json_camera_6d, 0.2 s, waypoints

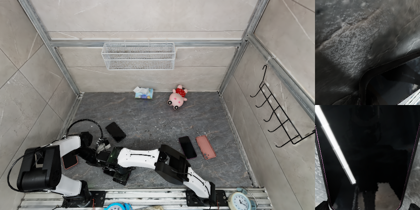R -165 370 812, 2 62 79, 33 -75 58, 78. L -297 342 848, 51 67 53, 80 -15 -58, 13. Camera 888, 0 -64 -77
{"right": {"position": [-0.165, 0.370, 0.812], "rotation": [-0.945, -0.243, 0.221, 0.327, -0.748, 0.577], "gripper": 0.078}, "left": {"position": [-0.297, 0.342, 0.848], "rotation": [0.314, -0.724, 0.614, 0.798, -0.148, -0.583], "gripper": 0.013}}

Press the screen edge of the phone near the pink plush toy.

{"right": {"position": [-0.165, 0.375, 0.814], "rotation": [-0.945, -0.239, 0.223, 0.326, -0.744, 0.584], "gripper": 0.073}, "left": {"position": [-0.300, 0.345, 0.858], "rotation": [0.326, -0.734, 0.596, 0.807, -0.113, -0.580], "gripper": 0.013}}
